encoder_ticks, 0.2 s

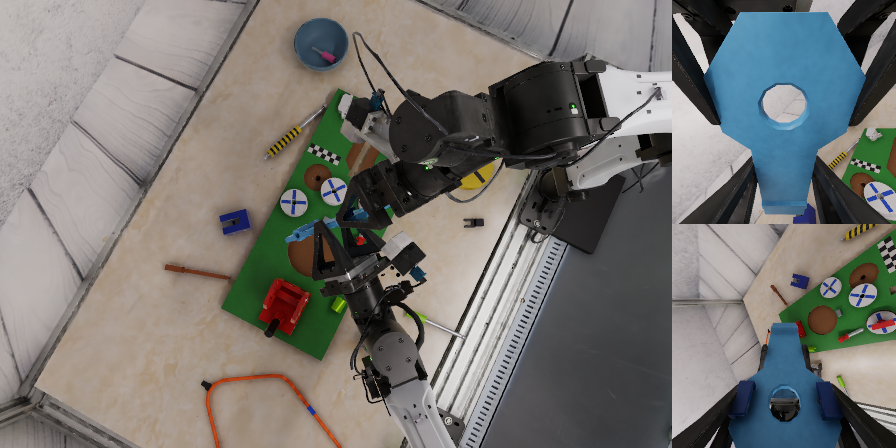R joints 37 96 109 -63 -11 72, 325 -26 319, 40 54 -74, -38 -64 -67, 82. L joints -41 93 39 64 -1 43, 354 5 273, 76 -63 19, -37 -65 -67, 50. Camera 318 72 845, 6 -12 -99, -89 -46 0
2465,3138,3285,1336,1921,2870,82,1583,3101,2494,2776,2032,2533,50

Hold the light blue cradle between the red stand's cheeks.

2465,3138,3285,1336,1921,2870,40,1583,3101,2494,2776,2032,2533,7
